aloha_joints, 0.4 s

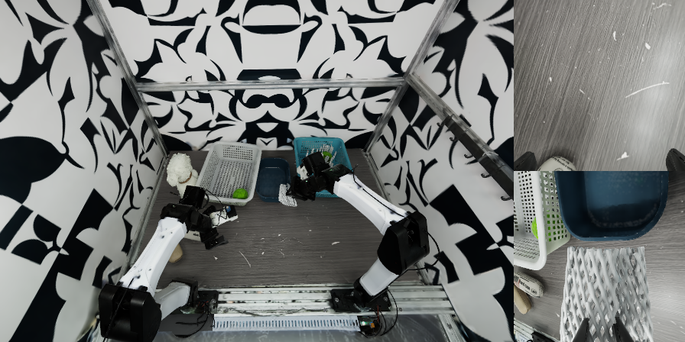R joints 26 96 84 -50 -20 42, 342 -71 179, 24 50 -83, -11 -84 -53, 19. L joints -9 66 53 -60 25 57, 209 194 144, 16 -47 -87, -94 -33 0, 91. Camera -127 63 907, 63 0 -78, -1 -100 0
[-0.161, 1.152, 0.923, -1.044, 0.437, 0.997, 0.99, 0.458, 1.678, 1.460, -0.879, -0.347, 0.733, 0.20]

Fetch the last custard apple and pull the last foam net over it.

[-0.127, 1.433, 1.201, -1.111, 0.466, 0.962, 1.00, 0.460, 1.605, 1.301, -0.758, -0.370, 0.999, 0.14]
